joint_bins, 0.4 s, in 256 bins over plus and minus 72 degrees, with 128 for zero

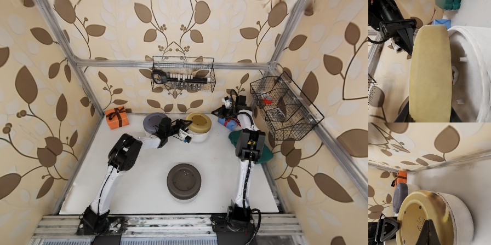R joints -11 140 127 -40 -57 15, 589 -278 163, 48 76 -44, 15 -57 -81, 0. L joints -33 141 97 37 27 93, 514 -121 134, 48 -87 -12, -6 10 -99, 35. Camera -117 -52 863, 66 -3 -75, -3 -100 2

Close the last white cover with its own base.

131 122 114 143 130 133 0 128 130 130 129 128 128 54
